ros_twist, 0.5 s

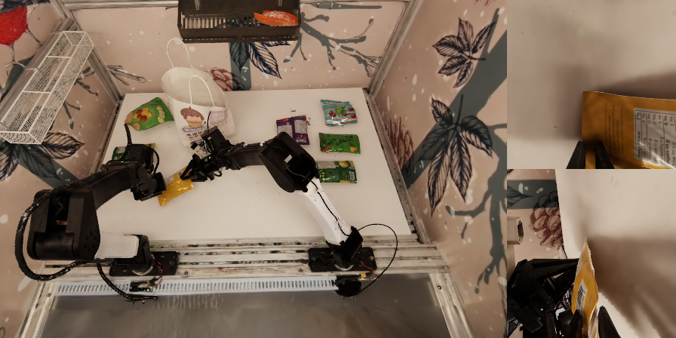R 283 207 43, -28 88 -38, 8 -38 -92, 16. L 242 306 24, 24 5 -97, 34 -94 4, 10. Camera -182 -43 855, 52 0 -85, -2 -100 -2

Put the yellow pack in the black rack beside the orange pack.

right_twist: {linear: {x: -0.026, y: -0.058, z: 0.064}, angular: {x: 0.06, y: 0.01, z: -0.14}}
right_gripper: {position: 0.012}
left_twist: {linear: {x: 0.001, y: 0.038, z: 0.110}, angular: {x: 0.08, y: -0.13, z: -0.26}}
left_gripper: {position: 0.060}
